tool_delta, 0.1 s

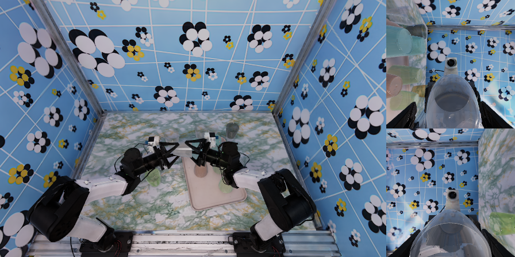R -25 657 430, -93 0 38, -1 100 -2, 71. L -76 661 422, 87 2 49, 1 -100 2, 77. Camera 876, -1 77 64, 100 1 0

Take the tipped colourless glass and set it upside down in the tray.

R500500500500500500459 L503503504498501501499
